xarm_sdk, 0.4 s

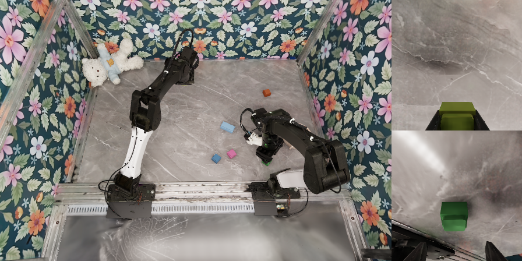R 135 -287 60, -19 -23 -96, 76 -65 1, 60. L 537 81 82, 46 -1 -89, 0 -100 0, 30. Camera -197 32 959, 46 0 -89, -2 -100 0
right.set_servo_cartesian([134.7, -287.4, 59.9, 179.7, 17.2, 49.0])
right.set_gripper_position(541)
left.set_servo_cartesian([537.0, 81.2, 81.9, 179.7, -27.6, -0.1])
left.set_gripper_position(276)

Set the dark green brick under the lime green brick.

right.set_servo_cartesian([132.1, -289.6, 55.3, 179.9, 17.1, 50.1])
right.set_gripper_position(550)
left.set_servo_cartesian([537.0, 81.2, 81.9, 179.7, -27.5, -0.1])
left.set_gripper_position(0)
